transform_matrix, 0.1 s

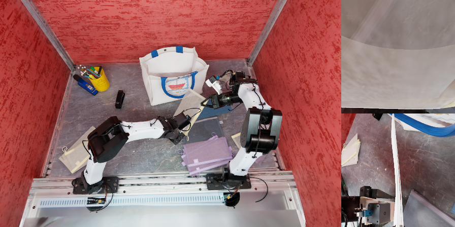R 336 -206 167, 11 82 -56, 50 -53 -69, 3. L 235 -77 14, 22 -24 -95, -74 -68 0, 45. Camera -115 -40 934, 47 -1 -88, -3 -100 -1
right matrix: 0.859 0.500 0.111 0.336 0.202 -0.529 0.824 -0.206 0.471 -0.685 -0.556 0.167; gripper: 0.003
left matrix: 0.642 -0.736 0.216 0.235 -0.696 -0.677 -0.237 -0.077 0.321 0.002 -0.947 0.014; gripper: 0.045

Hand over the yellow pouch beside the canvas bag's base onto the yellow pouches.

right matrix: 0.897 0.413 0.158 0.334 0.109 -0.553 0.826 -0.208 0.428 -0.724 -0.541 0.197; gripper: 0.000
left matrix: 0.654 -0.731 0.197 0.215 -0.698 -0.683 -0.214 -0.055 0.291 0.003 -0.957 0.061; gripper: 0.046
